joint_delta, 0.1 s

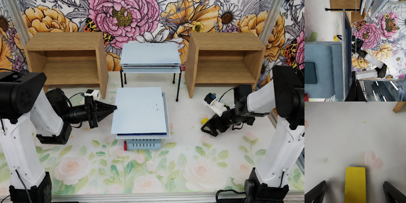R joints -7 100 41 -3 -30 -43, 351 -259 16, 46 45 -76, 70 -71 0, 89. L joints -3 106 25 84 74 -93, 299 124 151, 22 -97 0, 1 1 100, 1. Camera -246 11 664, 75 -3 -66, -3 -100 2

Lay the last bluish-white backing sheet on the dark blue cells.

R500500500500500500501 L493529485548498503499
